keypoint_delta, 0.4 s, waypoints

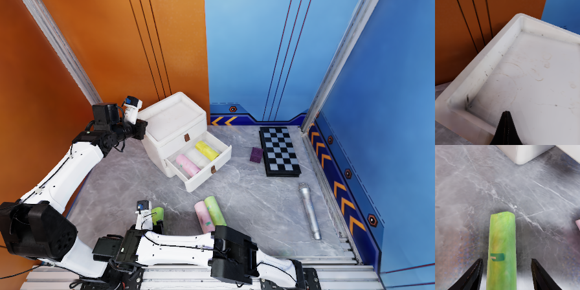R -237 694 214, -8 74 67, 99 -2 14, 54. L -296 514 550, 28 49 82, 94 1 -33, 0. Camera 795, -1 76 65, 100 1 0

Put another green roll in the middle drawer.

R500503500461493492499511500 L499510501502512493494512495
